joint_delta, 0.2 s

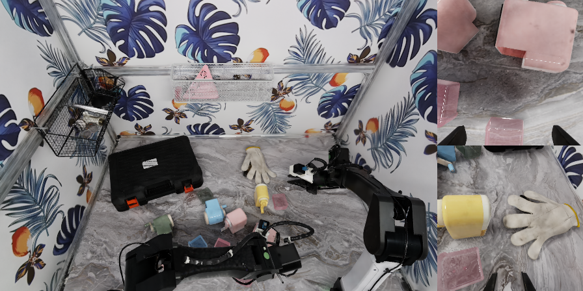R joints -8 102 68 -30 -51 -82, 406 -234 124, 38 73 -57, 92 -23 32, 21. L joints -80 109 80 -52 -23 -58, 142 -59 81, 42 -5 -91, -30 -95 -8, 76. Camera -96 56 872, 67 -1 -74, -2 -100 0

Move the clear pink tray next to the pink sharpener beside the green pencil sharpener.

R500500500500500500499 L485454475495532489501
